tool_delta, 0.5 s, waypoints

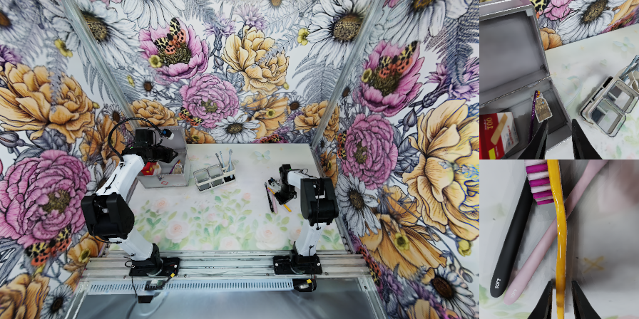R 236 889 454, 0 100 -2, 81 1 58, 24. L -329 665 603, 30 70 65, 92 -4 -38, 29. Camera 902, 0 76 65, 100 0 0

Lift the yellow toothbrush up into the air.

R500500500500500500501 L541558455479514491501
